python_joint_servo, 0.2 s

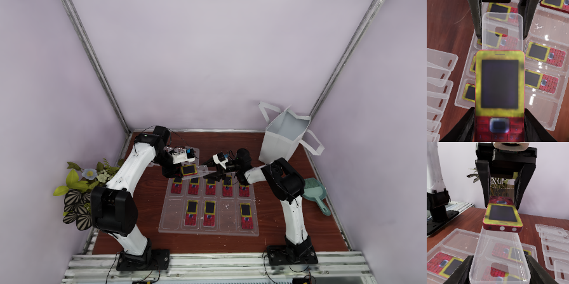R joints 29 125 62 67 -73 2, 328 57 160, -20 98 1, 98 20 4, 54. L joints -11 95 88 -73 26 65, 311 167 191, 6 -45 -89, -98 -18 3, 52. Camera -127 56 903, 65 -5 -76, -4 -100 3
right.servo_j([0.506, 2.173, 1.087, 1.167, -1.274, 0.029])
right.gripper.move(0.054)
left.servo_j([-0.186, 1.664, 1.527, -1.269, 0.449, 1.143])
left.gripper.move(0.052)

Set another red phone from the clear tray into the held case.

right.servo_j([0.558, 2.210, 1.114, 1.123, -1.206, 0.033])
right.gripper.move(0.013)
left.servo_j([-0.181, 1.652, 1.517, -1.254, 0.485, 1.154])
left.gripper.move(0.011)
